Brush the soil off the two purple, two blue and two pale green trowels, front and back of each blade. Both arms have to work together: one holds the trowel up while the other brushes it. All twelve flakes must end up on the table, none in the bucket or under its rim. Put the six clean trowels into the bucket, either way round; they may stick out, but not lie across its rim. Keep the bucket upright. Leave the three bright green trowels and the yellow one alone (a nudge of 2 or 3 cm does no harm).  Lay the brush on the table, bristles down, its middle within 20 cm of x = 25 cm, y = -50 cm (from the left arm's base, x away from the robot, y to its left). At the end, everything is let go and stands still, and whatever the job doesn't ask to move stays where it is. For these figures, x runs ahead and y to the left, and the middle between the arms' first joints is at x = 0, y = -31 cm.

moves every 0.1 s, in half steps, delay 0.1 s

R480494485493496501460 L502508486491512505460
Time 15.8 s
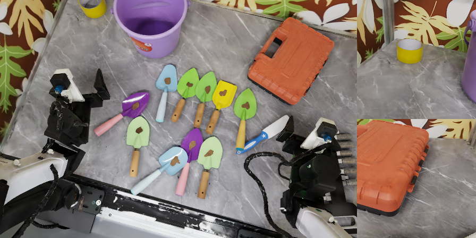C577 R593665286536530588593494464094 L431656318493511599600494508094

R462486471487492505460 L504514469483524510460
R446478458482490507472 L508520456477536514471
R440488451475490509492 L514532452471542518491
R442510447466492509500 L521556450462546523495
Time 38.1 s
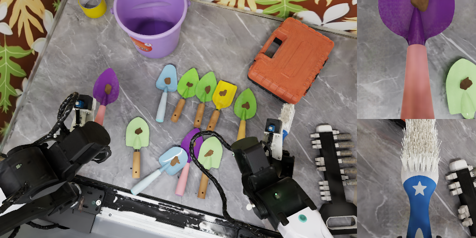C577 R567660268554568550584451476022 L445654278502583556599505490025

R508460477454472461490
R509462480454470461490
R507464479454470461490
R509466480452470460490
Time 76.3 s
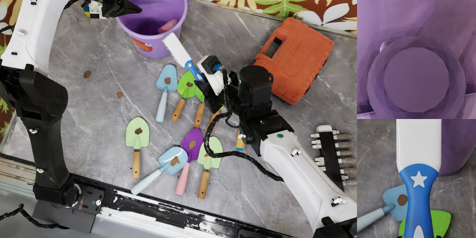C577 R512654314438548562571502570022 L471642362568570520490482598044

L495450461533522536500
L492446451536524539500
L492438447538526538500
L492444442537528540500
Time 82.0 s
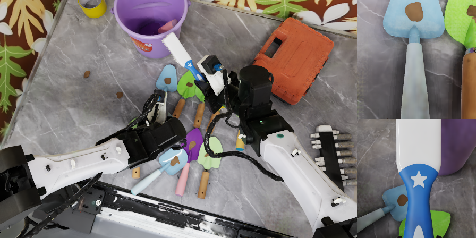C577 R512654314438548562571502570022 L485681295510573567598503482046

L499532508
L500528506
L498530506
L498532506
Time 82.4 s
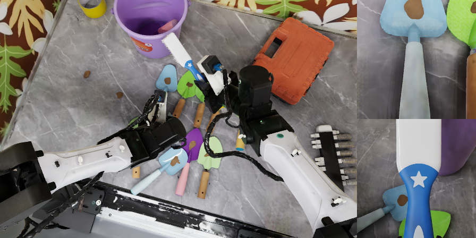C577 R512654314438548562571502570022 L485684296510573568598503482046

L498528504
L497524503
L497518501
L497516501
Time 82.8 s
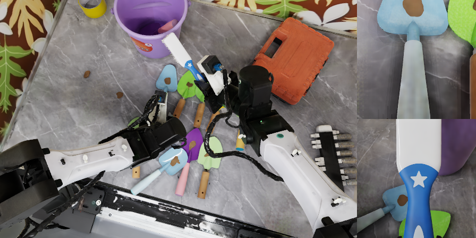C577 R512654314438548562571502570022 L485686296510573568598503482046

L496518500
L496518500
L496516500
L498510499
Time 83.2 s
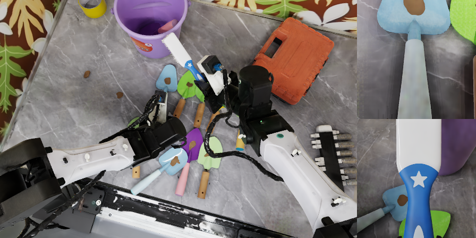C577 R512654314438548562571502570022 L485687297509573568598503483046

L501506498
L503502499
hold
hold
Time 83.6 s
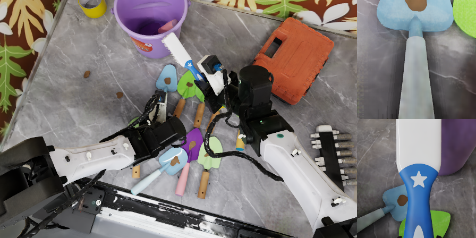C577 R512654314438548562571502570022 L484688297509574567598503483046

hold
L500500500500502500460
L500500500500502500460
L500500500500500500473
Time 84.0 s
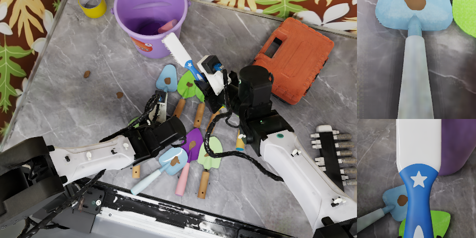C577 R512654314438548562571502570022 L485688297510574566598503482025

L500500500500500500477
L500500500500500500477
L500500500500500500477
L499490491
L498480484
L495450485
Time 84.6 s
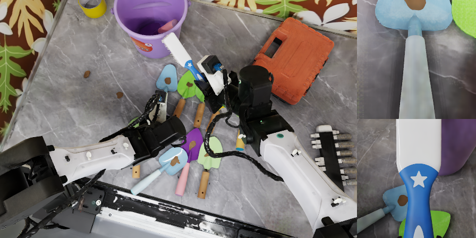C577 R512654314438548562571502570022 L485688297510574566598503482024

L495422487
L499418491
R478496495501490498490 L495408491
R454492491503478497490 L482410486501498498490
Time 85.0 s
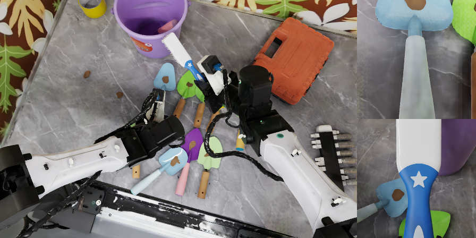C577 R512654315438548562571502570022 L483680295509575566598504482024

R455492489502476496490 L478426484
R442498478500468494490 L465430481498496499490
R436504471499464491490 L449438472496494500490
R448508474499470491490 L450450474496494500490
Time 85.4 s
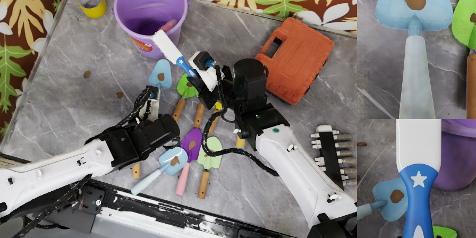C577 R505650316432546558565499576022 L479671293509575565598505482024

R443510470499466491490 L441456471496494500490
R442508469499464491490 L429466468495492502490
R449508472499468493490 L434476470495492502490
R442508469499466493490 L428472470495492502490
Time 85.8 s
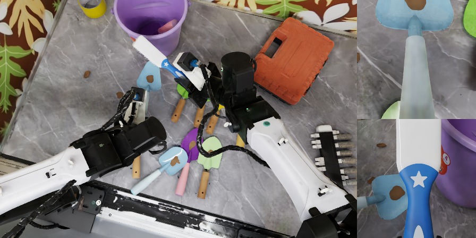C577 R496648314426546548553496585022 L471664289508577564599504483024

R434510466498462490490 L423472465492492503490
R441512471497468492490 L433476469495494502490
R432516467497468492490 L429476468495494502490
R427522463497468492490 L427478467494494504490
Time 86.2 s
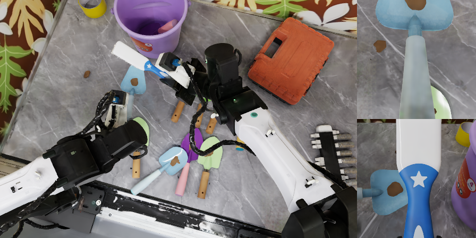C577 R487647313420546538540493592022 L462660285507578562599503486024

R433520467497470492490 L433482469493494506490
R429524468497474492490 L429478468493494506490
R432526471494480493490 L432480467491494505490
R435528475494482493490 L432478467493494506490
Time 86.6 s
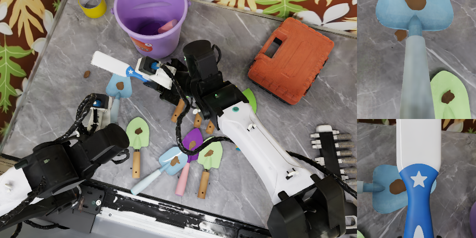C577 R475647310417547529528491596022 L453657281504580560599503489024

R456526477494488493490 L452484475496498505490
R465528479494492493490 L472490484
R474526485494496493490 L485492494
R472524490496496494490 L491490496
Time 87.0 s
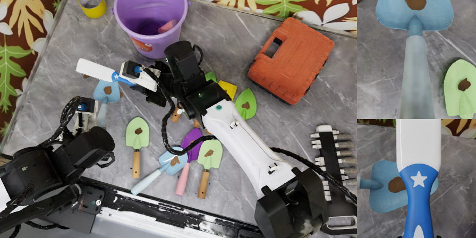C577 R467649309415548524522491597022 L446656278502581558599505490024

R472524488496498494490 L494490500
R477524488495498496490 L496488500
R481522490495500496490 L497488501
R482518492495500496490 L497490501
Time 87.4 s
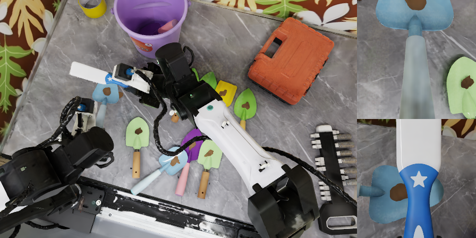C577 R462651308415548522520490597022 L445656277501582557599506490024

R482514497 L499490502
R480514496 L501492503
R485514494 L503494503
R492516492495500496490
